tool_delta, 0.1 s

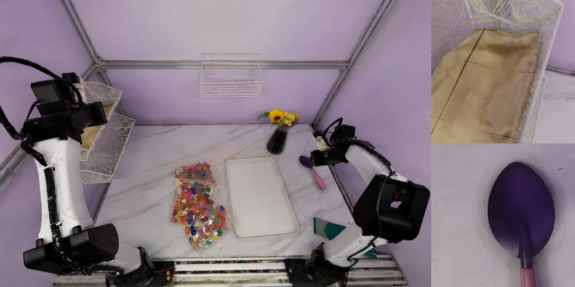R 462 681 464, 1 91 41, 99 -6 12, 42. L -401 391 451, -30 52 80, 95 7 31, 54. Camera 795, 0 77 64, 100 -1 0

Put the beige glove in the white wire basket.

R482507496506482494499 L496468510498489496499
